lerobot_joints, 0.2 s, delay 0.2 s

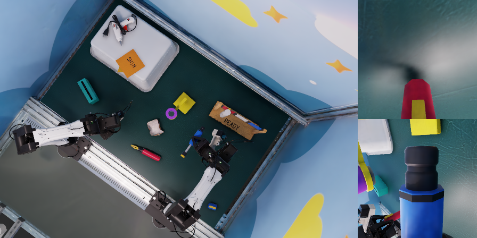R joints -5 103 77 -57 -52 11, 355 -206 152, 15 78 -60, -17 -58 -80, 26. L joints -39 75 46 -59 3 -26, 151 169 74, 0 -6 -100, -24 -97 6, 27. Camera 313 -144 1471, 6 4 -100, 58 -81 0
{"right_j1.pos": -4.9, "right_j2.pos": 102.9, "right_j3.pos": 76.6, "right_j4.pos": -56.8, "right_j5.pos": -52.3, "right_j6.pos": 11.3, "right_grip.pos": 28, "left_j1.pos": -39.4, "left_j2.pos": 74.8, "left_j3.pos": 46.4, "left_j4.pos": -58.9, "left_j5.pos": 3.0, "left_j6.pos": -25.9, "left_grip.pos": 30}

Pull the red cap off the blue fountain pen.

{"right_j1.pos": -3.9, "right_j2.pos": 103.6, "right_j3.pos": 78.9, "right_j4.pos": -57.1, "right_j5.pos": -49.2, "right_j6.pos": 28.4, "right_grip.pos": 0, "left_j1.pos": -39.7, "left_j2.pos": 77.3, "left_j3.pos": 43.7, "left_j4.pos": -55.7, "left_j5.pos": 0.6, "left_j6.pos": -26.1, "left_grip.pos": 0}
